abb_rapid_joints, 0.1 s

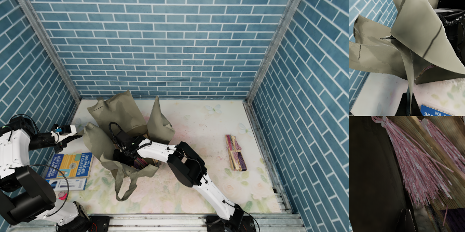R joints 57 139 110 -29 -22 58, 263 220 28, -5 62 -78, 7 -78 -62, 0. L joints 36 85 76 -78 60 116, 292 331 242, 51 -69 -50, -85 -32 -42, 5. Camera -132 -58 880, 64 -1 -77, -1 -100 1
T_ROB_R: MoveAbsJ [57.3,139.2,110.2,-29.1,-21.9,57.9], vmax, fine, tool0;
T_ROB_R: g_MoveTo 0.0;
T_ROB_L: MoveAbsJ [35.6,85.1,75.9,-77.7,59.7,115.7], vmax, fine, tool0;
T_ROB_L: g_MoveTo 4.6;

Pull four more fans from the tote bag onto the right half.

T_ROB_R: MoveAbsJ [57.5,140.4,109.3,-28.5,-21.2,57.6], vmax, fine, tool0;
T_ROB_L: MoveAbsJ [36.7,84.6,75.0,-76.8,58.8,114.5], vmax, fine, tool0;
T_ROB_L: g_MoveTo 3.1;
